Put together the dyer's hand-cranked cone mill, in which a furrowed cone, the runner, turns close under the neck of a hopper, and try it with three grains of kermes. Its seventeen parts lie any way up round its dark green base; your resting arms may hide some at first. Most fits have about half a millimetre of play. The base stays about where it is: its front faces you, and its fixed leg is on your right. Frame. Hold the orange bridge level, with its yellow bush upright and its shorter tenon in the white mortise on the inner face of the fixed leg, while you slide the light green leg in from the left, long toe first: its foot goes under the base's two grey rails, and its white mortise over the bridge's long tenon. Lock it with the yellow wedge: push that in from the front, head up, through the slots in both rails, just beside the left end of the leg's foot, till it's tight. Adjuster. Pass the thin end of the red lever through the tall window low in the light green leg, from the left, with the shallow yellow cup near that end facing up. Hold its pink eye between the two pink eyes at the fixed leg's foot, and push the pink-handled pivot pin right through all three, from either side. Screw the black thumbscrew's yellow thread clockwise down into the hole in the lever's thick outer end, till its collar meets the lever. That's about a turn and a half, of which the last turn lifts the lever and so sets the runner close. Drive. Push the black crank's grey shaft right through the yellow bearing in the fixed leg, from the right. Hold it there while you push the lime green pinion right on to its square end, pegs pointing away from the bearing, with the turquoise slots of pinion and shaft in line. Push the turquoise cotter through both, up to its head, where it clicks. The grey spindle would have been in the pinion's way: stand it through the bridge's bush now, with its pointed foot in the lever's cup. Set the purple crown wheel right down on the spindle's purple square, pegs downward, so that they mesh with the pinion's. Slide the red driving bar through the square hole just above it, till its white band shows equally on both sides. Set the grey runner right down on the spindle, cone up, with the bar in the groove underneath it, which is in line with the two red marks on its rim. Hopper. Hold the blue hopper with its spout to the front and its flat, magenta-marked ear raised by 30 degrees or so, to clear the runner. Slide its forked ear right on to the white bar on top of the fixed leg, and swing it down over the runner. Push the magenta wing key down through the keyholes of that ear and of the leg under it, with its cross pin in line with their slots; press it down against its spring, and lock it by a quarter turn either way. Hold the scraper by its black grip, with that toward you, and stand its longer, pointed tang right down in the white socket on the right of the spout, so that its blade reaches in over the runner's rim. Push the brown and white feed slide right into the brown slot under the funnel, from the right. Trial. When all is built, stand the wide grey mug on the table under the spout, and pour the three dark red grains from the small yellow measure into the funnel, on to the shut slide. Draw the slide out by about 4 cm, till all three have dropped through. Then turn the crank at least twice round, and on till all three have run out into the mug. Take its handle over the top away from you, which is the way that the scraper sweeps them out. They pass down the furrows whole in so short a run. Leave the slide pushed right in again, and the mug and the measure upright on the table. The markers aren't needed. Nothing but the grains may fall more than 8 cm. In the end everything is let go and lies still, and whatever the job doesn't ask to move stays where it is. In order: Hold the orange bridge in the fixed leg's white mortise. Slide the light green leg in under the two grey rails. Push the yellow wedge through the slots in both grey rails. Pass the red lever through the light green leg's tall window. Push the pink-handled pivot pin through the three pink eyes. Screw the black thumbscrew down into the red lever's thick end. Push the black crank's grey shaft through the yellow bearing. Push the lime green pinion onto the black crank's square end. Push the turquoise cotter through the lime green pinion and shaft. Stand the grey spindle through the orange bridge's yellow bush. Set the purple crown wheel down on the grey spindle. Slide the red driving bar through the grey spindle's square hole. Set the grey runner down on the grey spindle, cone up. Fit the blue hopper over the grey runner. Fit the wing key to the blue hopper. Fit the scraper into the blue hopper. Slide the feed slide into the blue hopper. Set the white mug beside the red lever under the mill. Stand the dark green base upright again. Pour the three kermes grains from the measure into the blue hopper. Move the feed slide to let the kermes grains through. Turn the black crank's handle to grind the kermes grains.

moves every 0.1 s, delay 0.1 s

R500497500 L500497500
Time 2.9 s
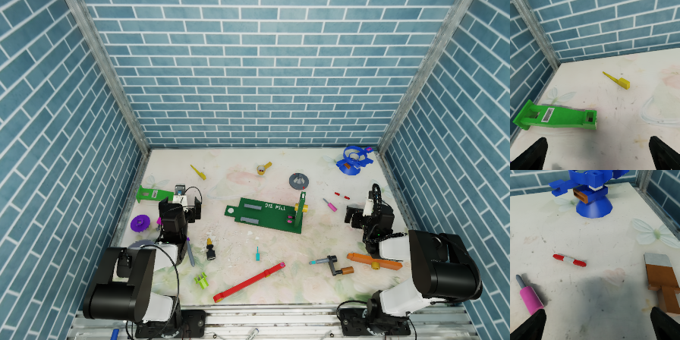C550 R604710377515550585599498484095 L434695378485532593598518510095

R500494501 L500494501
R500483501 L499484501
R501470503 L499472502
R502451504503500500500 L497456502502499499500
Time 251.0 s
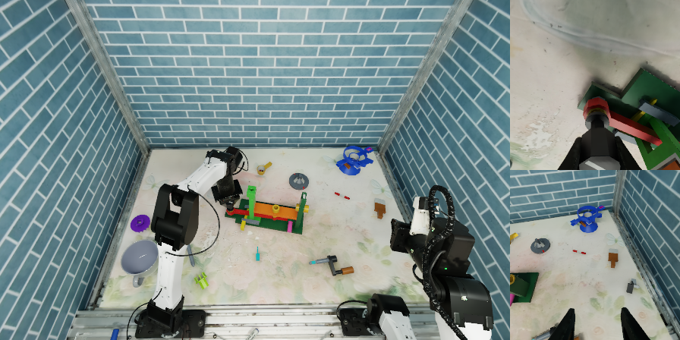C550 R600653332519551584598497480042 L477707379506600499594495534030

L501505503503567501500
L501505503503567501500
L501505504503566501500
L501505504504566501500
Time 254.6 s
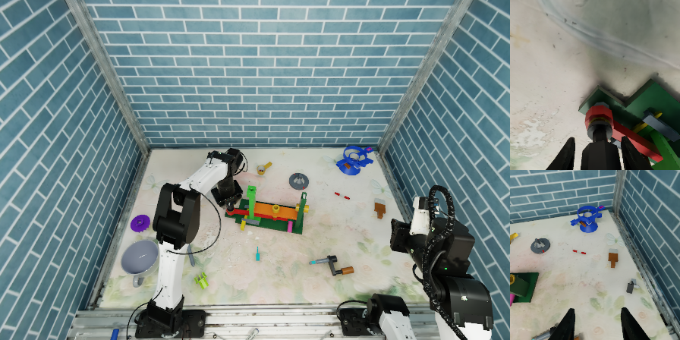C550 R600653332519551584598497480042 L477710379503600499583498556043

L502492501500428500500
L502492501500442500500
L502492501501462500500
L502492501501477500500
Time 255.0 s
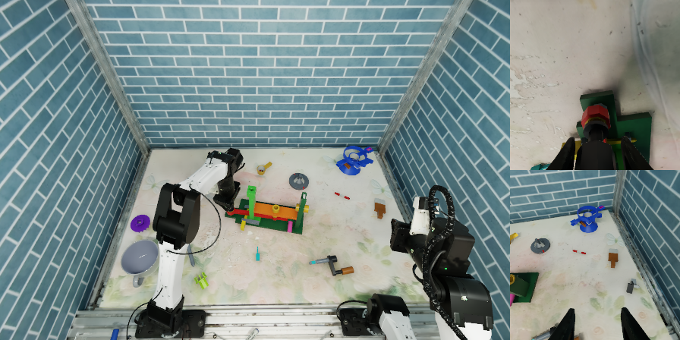C550 R600653332519551584598497480042 L477710380503600500531499595043

L502492500501488500500
L502492500501494500500
L502492500501496500495
L502492500501498500495
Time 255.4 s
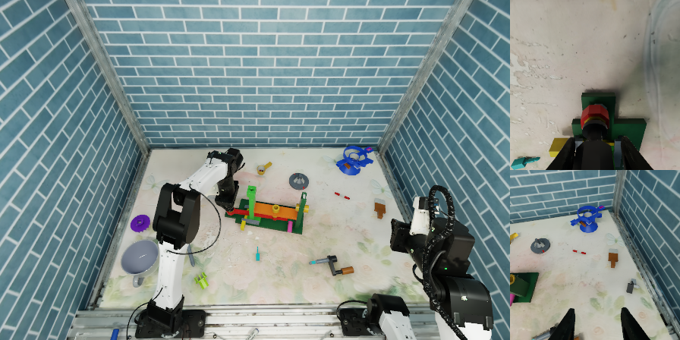C550 R600653332519551584598497480042 L477710380503600500519499598043

L502493500501499500491
L501493500501500500491
L500494499501500501491
L500495500501500501491
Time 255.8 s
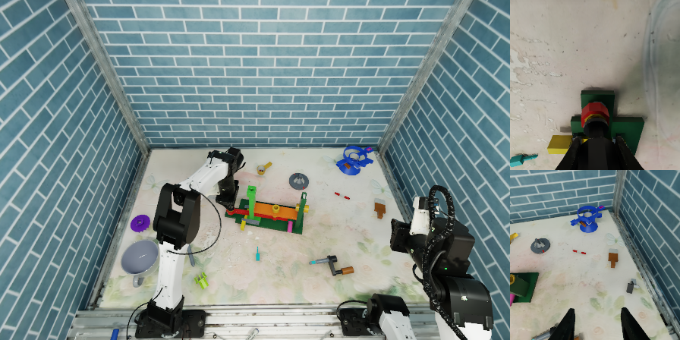C550 R600653332519551584598497480042 L477709380503600501516499599032

L500496501501500500491
L500496501501500500495
L499496501501500500495
L499497501500506500495
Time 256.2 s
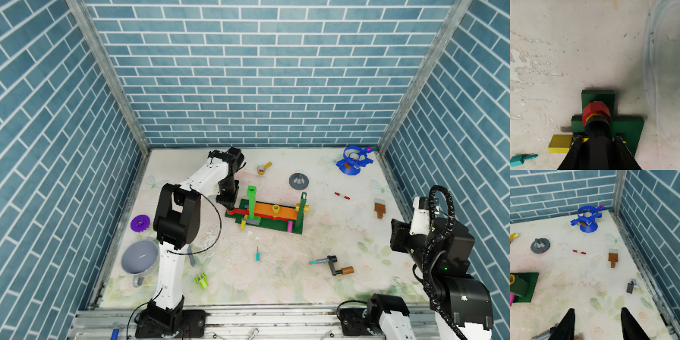C550 R600653332519551584598497480042 L477709380502600501516499599031

L499498501500512500506
L500500501500527500500
L499502500500539500500
L499503500500548501500
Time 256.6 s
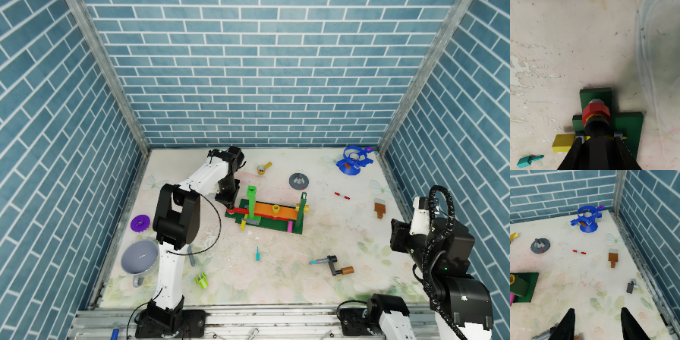C550 R600653332519551584598497480042 L477707380502600501528498596031

L499503500500553501500
L499503500500556501500
L499503500500558501500
L499503501500559501500
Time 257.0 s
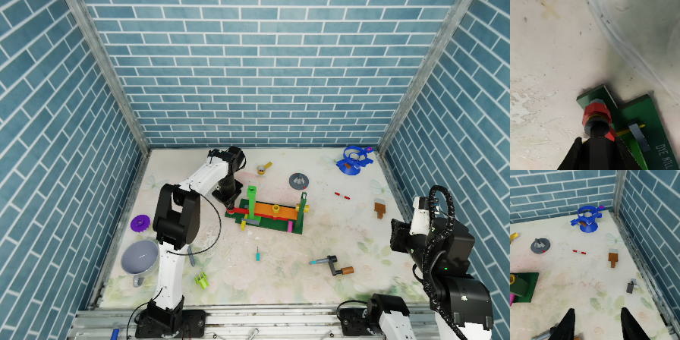C550 R600653332519551584598497480042 L477707380503600501569498572031

L499503501500559501500
L499503501501559501500
L498503501501559501500
L498503501501559501500
